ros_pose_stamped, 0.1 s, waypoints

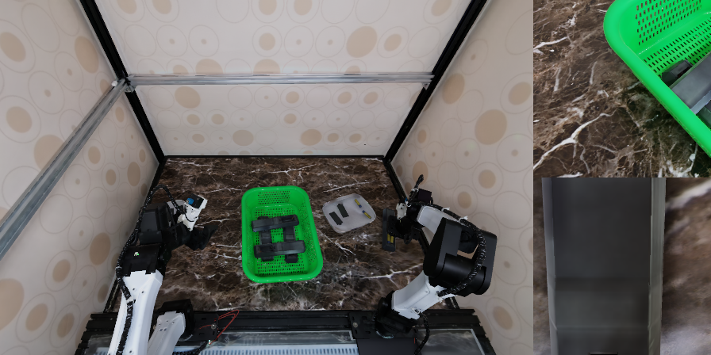R 300 -437 41, 24 -8 -97, -32 -95 0, 16. L 247 244 225, 69 -45 -57, -55 -83 -1, 74. Camera -129 65 881, 65 -1 -76, -1 -100 1
right_pose: {position: {x: 0.3003, y: -0.4366, z: 0.0411}, orientation: {x: 0.979, y: -0.162, z: 0.125, w: 0.019}}
right_gripper: {position: 0.0164}
left_pose: {position: {x: 0.2474, y: 0.2443, z: 0.2254}, orientation: {x: 0.847, y: -0.259, z: 0.446, w: 0.130}}
left_gripper: {position: 0.0740}

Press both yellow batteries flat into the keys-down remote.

right_pose: {position: {x: 0.3005, y: -0.4363, z: 0.0575}, orientation: {x: 0.982, y: -0.162, z: 0.094, w: 0.014}}
right_gripper: {position: 0.0162}
left_pose: {position: {x: 0.2473, y: 0.2440, z: 0.2255}, orientation: {x: 0.847, y: -0.258, z: 0.446, w: 0.131}}
left_gripper: {position: 0.0752}
